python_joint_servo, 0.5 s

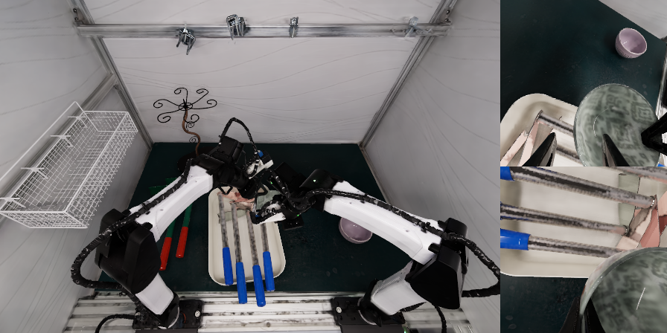R joints 47 94 84 -64 -6 -57, 231 -34 181, 11 27 -96, 96 23 17, 5. L joints -29 98 84 -42 33 20, 330 15 218, 14 -71 -69, -89 -40 23, 43. Camera -58 61 794, 64 -1 -77, -2 -100 0
right.servo_j([0.823, 1.634, 1.463, -1.121, -0.106, -0.989])
right.gripper.move(0.005)
left.servo_j([-0.512, 1.715, 1.469, -0.735, 0.578, 0.358])
left.gripper.move(0.043)

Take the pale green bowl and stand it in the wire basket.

right.servo_j([0.831, 1.627, 1.485, -1.100, -0.117, -1.008])
right.gripper.move(0.000)
left.servo_j([-0.531, 1.748, 1.402, -0.618, 0.540, 0.315])
left.gripper.move(0.044)
